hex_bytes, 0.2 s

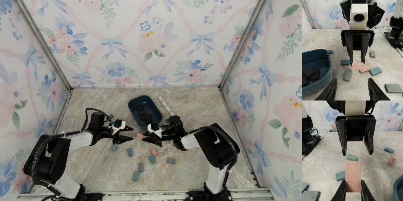R -33 793 390, -98 20 -1, -1 0 100, 23. L -106 771 398, 97 23 5, 5 1 -100, 47. Camera 907, 0 78 63, 100 0 0

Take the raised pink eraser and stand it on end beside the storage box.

8168037FC8098107EBDE37F78017FB7FD7F67F9799
